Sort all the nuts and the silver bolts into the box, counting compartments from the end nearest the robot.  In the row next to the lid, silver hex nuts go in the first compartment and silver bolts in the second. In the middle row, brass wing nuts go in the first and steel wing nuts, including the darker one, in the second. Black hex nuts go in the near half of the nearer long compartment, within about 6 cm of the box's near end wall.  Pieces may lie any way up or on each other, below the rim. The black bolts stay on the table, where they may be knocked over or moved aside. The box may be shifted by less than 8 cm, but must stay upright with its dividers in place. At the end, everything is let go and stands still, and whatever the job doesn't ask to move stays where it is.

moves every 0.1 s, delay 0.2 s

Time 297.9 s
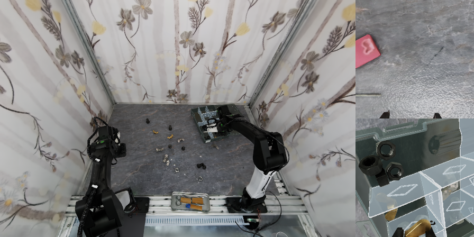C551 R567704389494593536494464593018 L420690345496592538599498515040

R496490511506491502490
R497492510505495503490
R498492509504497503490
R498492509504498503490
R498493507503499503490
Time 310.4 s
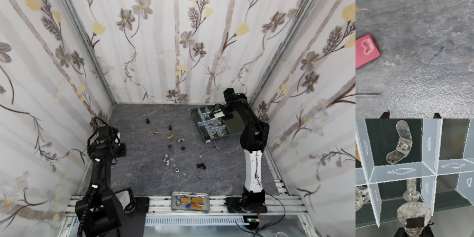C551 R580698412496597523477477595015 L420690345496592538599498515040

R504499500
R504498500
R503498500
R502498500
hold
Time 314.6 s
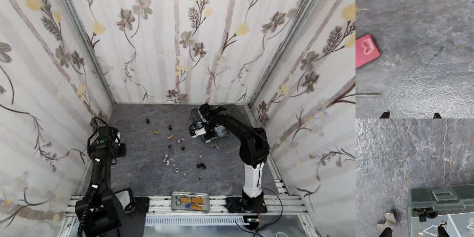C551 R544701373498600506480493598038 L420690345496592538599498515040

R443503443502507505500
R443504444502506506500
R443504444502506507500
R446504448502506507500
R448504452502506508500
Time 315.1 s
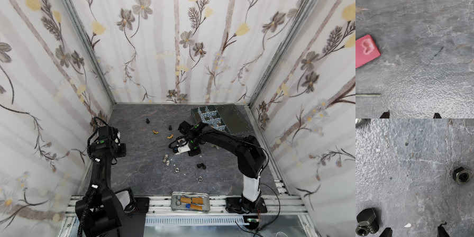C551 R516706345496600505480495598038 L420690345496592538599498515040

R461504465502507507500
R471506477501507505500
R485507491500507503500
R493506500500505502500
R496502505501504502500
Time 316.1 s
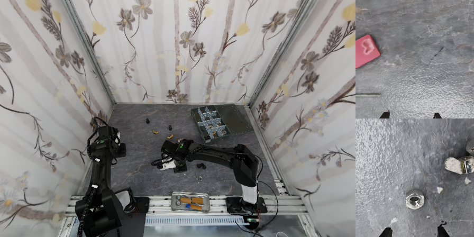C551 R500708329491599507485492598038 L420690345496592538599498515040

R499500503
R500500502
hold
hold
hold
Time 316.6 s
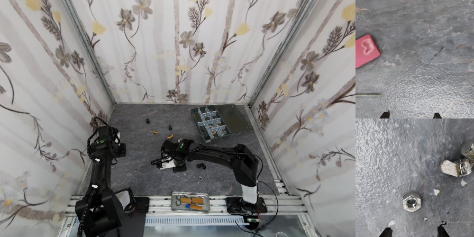C551 R499708330489599507485491598038 L420690345496592538599498515040

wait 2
R501513501498503497500
R501526502497506494500
R502535502496507492500
R501535501496506492500
R500525501497504493500
R498518502498502495500
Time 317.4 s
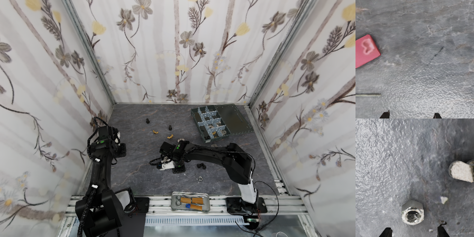C551 R501717330497600504489496599038 L420690345496592538599498515040

R499508501499501497500
R502502499
R502499499
R502499499
R502499499
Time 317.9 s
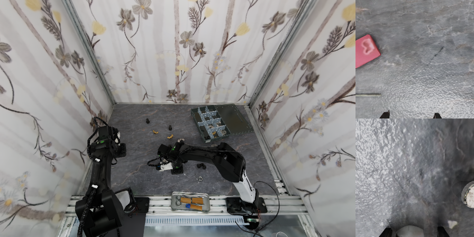C551 R500723331502600502492498600038 L420690345496592538599498515040

R502499499
R502500499
R502500499
R502500499
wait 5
R500500500500500500462
R500500500500500500462
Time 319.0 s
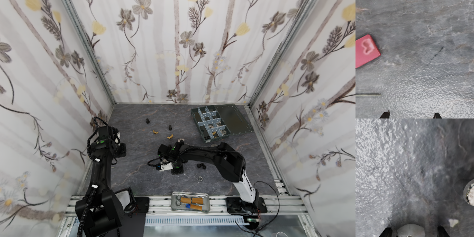C551 R500723330502600501492499600038 L420690345496592538599498515040

R500500500500500500478
R500500500500500500478
R500500500500500500478
R499485499501500504490
R499470498503499507490
R504456502505499510490
R509444506506498512490
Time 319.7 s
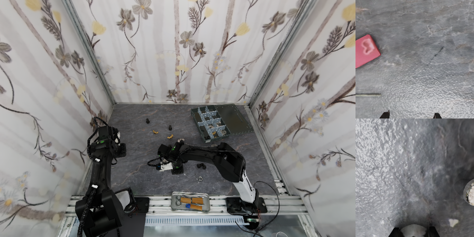C551 R500722331502600502492498600023 L420690345496592538599498515040

R528449522506497509490
R546461535504496505490
R562474544503495500490
R567480547502493498490
R565479545503491499490
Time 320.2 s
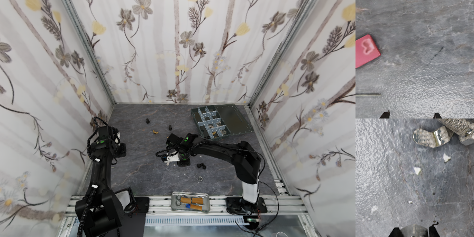C551 R509707339493599508494492599023 L420690345496592538599498515040

R564478544503490499490
R564480543503489499490
R564483543502489499490
R561486545502488499490
R558488548502487499490
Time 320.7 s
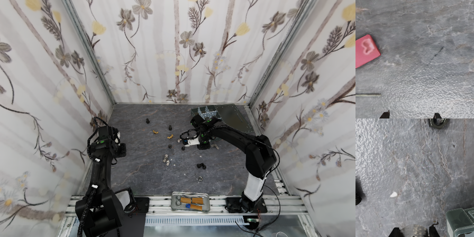C551 R539702360497600509495491599023 L420690345496592538599498515040

R557497549500486499490
R558507548498486498490
R554510543498485498490
R550508539499484499490
R535504529500485500490
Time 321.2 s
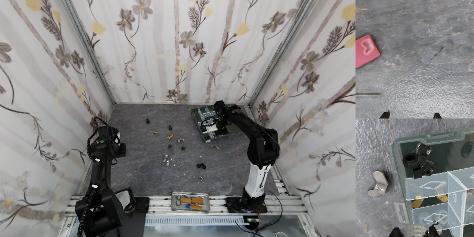C551 R568700383500599511489489599023 L420690345496592538599498515040

R522501521500487500490
R507500508499489501490
R498500502499492502490
R494500497499494502490
R493500498499495502490
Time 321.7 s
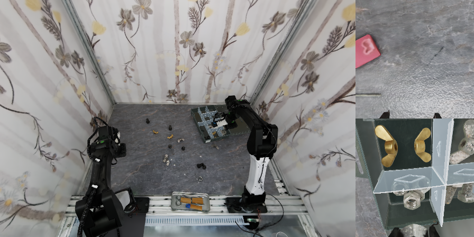C551 R583702393502599511480489597023 L420690345496592538599498515040

R493500498500496502490
R494500498500497502490
R495500499
R496500499
R497500499
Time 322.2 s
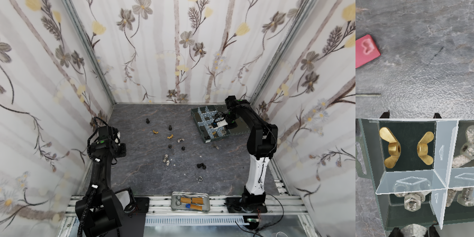C551 R583702393500599511477490597023 L420690345496592538599498515040

R498500499
hold
hold
hold
hold
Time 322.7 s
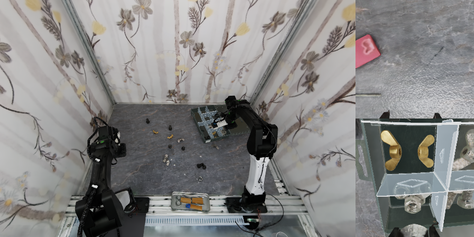C551 R582702393499599510476490597023 L420690345496592538599498515040

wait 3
R501498500
R500513500497500500490
R499527500494500500490
R499535500492500500490
R499542500490500499490
R500533500492500499490
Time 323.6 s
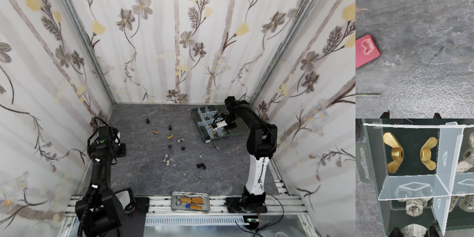C551 R582704392499600508476492597023 L420690345496592538599498515040

R500519501495500500490
R500507503498500500514
R500504503499500500508
R500504503499500500507
R500505502
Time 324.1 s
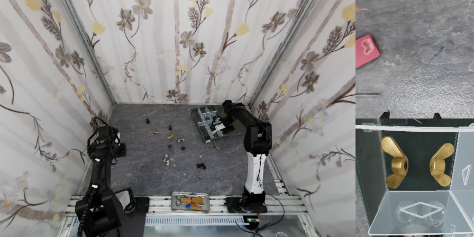C551 R582712392499600502476498597033 L420690345496592538599498515040

R500506501
R500506499
R500504498
hold
hold
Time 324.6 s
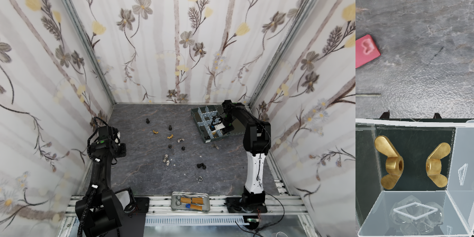C551 R582713393499600501476499597031 L420690345496592538599498515040

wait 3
R500485500504500500500
R500470500508500501500
R498457496511501501507
R495445492514502502507
R483454474511509502500
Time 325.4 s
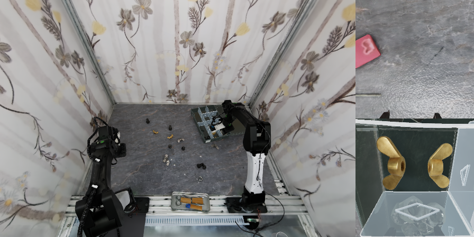C551 R582712392499600502476498597033 L420690345496592538599498515040

R472471457507515503500
R461490439503520504500
R457499434502523505500
R457500435504524506500
R457499438507525507500
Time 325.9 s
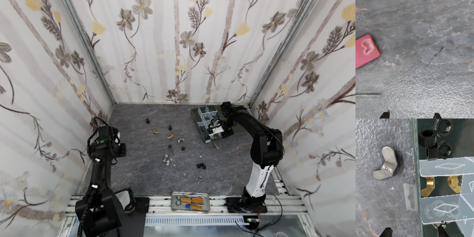C551 R571702375498600506485494599038 L420690345496592538599498515040

R457501439508524508500
R456503439508522509500
R455505439508520511500
R455506440507518512500
R458505444506516513500
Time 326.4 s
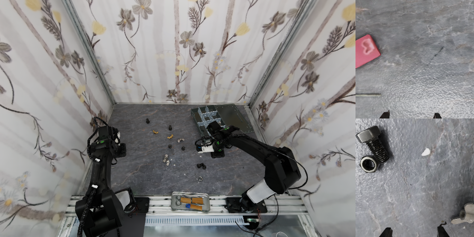C551 R552704344495600507503493600038 L420690345496592538599498515040

R459505450505515514500
R468503465504514512500
R475502477503513511500
R485499494504511509500
R491497503505509507500
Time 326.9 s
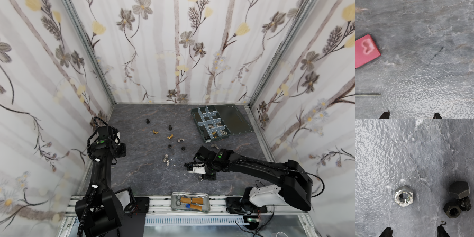C551 R536708318486599508510493599038 L420690345496592538599498515040

R494496507505507506500
R495496507505505505500
R496496507505503504500
R496496507505503504500
R497497505504502504500
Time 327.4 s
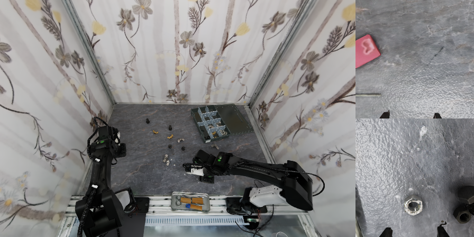C551 R534708316483598510517493598038 L420690345496592538599498515040

R498498504502501502500
R499500502
hold
hold
hold
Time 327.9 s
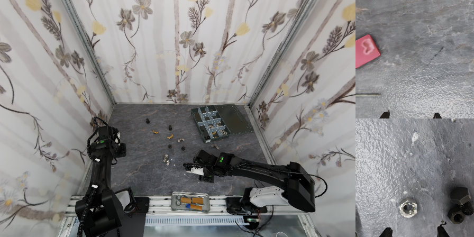C551 R533707318481597514519490598038 L420690345496592538599498515040

hold
R501507499499498497500
R502514499498497494500
R503520498496495491500
R503523498496494490500
R502525498495494489500
R501525499494494489500
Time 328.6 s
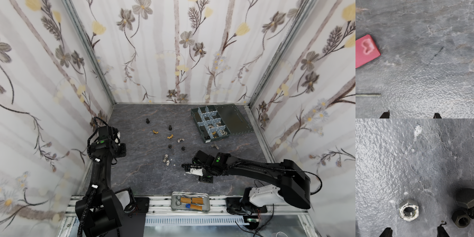C551 R534712317486598511518492598038 L420690345496592538599498515040

R499524500494495489500
R498520501495496491500
R497510501497497495500
R498503500499498497500
hold
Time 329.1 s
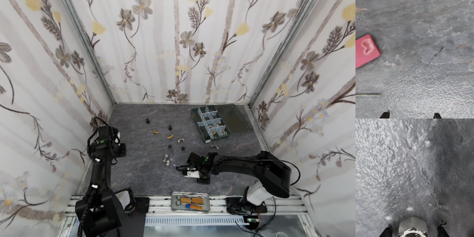C551 R535723317501600502513498599038 L420690345496592538599498515040

hold
hold
R501500499499498498462
R501500498499499498462
R502501498499499499478
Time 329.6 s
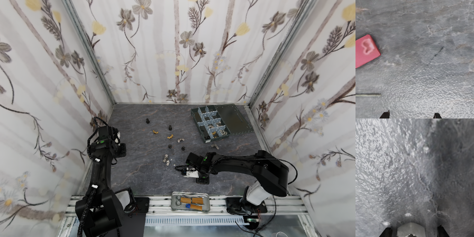C551 R535723317500600503513497599030 L420690345496592538599498515040

R502501498499499499478
R502501499499499499478
R501486500503500505490
R501471501507500511490
R504457506510504517490
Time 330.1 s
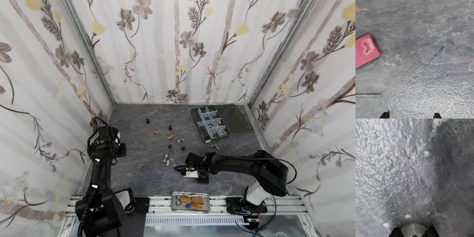C551 R534722317501600503511497599023 L420690345496592538599498515040

R508451512512507519490
R523463532507520512490
R536477551502531505490
R546486564497539500490
R544483569496541500490
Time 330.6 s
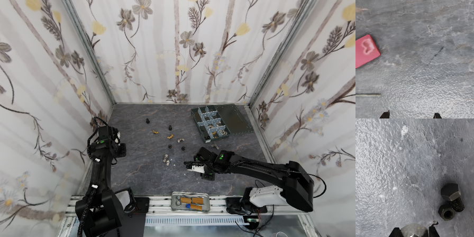C551 R538707323484598515523489597023 L420690345496592538599498515040

R543482570496540501490
R544482569495539502490
R546485567495536502490
R545487567495534503490
R545492566496531503490
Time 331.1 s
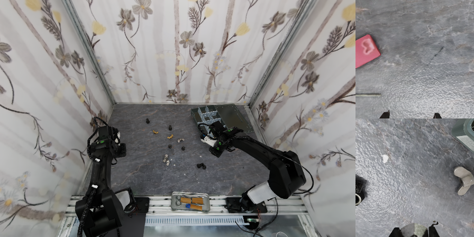C551 R559701352496599516569492571023 L420690345496592538599498515040

R544496566496530504490
R542501561496527504490
R539504557497524504490
R529504542498518504490
R521503529499514503490
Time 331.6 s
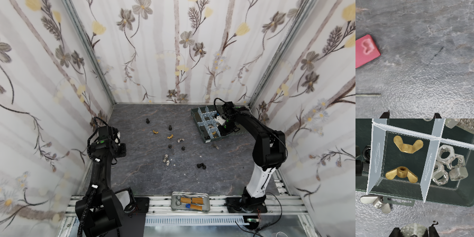C551 R579700381500599512592495539023 L420690345496592538599498515040

R510500513499508503490
R504498505500505503490
R502497501500504503490
R502497501501504503490
R502497502501504502490
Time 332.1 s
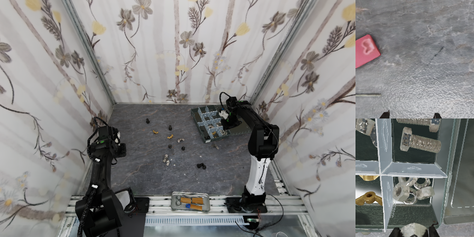C551 R585702390501600509596497529023 L420690345496592538599498515040

R502497503501503502490
R502497503501503502490
R501498503
hold
hold
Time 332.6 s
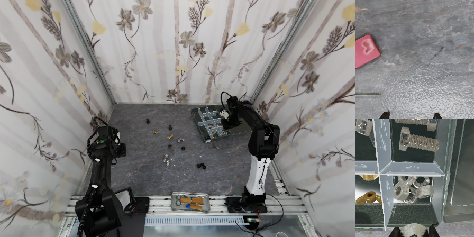C551 R586702391499600510597498526023 L420690345496592538599498515040

hold
hold
R498513499497499500490
R497526498494499499490
R497533498492500499490
R497534499492500499490
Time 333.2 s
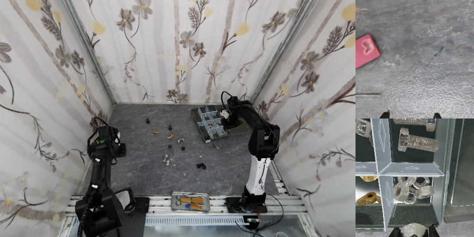C551 R586703391499600509597499525023 L420690345496592538599498515040

R498521500496500499490
R498508501
R498499502501499500514
R499498501501499500508
R498498500501499500507
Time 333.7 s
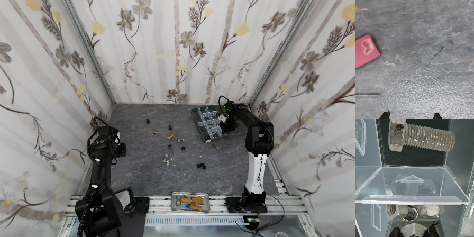C551 R586713390499600500597501524023 L420690345496592538599498515040

R498498500
R498499500
R499499499
R499499499
R499499498
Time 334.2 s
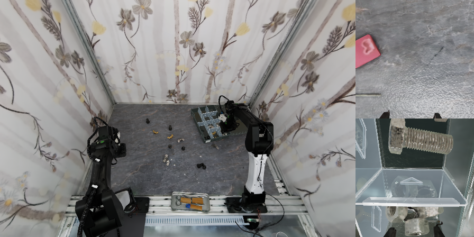C551 R586713390499600501597501524031 L420690345496592538599498515040

R499499498
R499499498
R499499498
R499498499
R499498499
R500497500
R500497500
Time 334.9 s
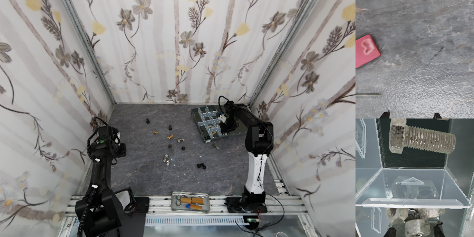C551 R585713390499600501597501524031 L420690345496592538599498515040

R500497500
R500497500
R500498500
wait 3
R500485500503500500500
R501470500507500500500
R494460497509501500511
